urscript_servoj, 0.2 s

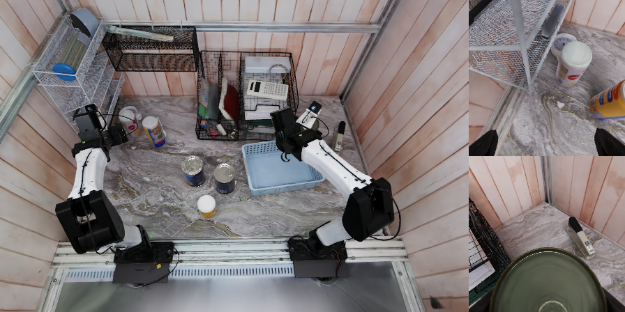R joints 26 82 67 -33 55 48, 372 -273 239, 69 -57 -45, -66 -75 -8, 75. L joints 21 78 60 -23 1 0, 376 444 197, 71 26 -66, 35 -94 0, 87. Camera -189 0 948, 53 -2 -85, -2 -100 1
servoj([0.4614, 1.4362, 1.1619, -0.5737, 0.9573, 0.8398]) # right
rq_move(34) # right
servoj([0.3636, 1.3648, 1.0551, -0.4020, 0.0130, -0.0057]) # left
rq_move(0) # left

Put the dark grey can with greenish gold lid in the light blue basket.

servoj([0.4584, 1.4918, 1.1395, -0.6030, 0.9877, 0.8508]) # right
rq_move(83) # right
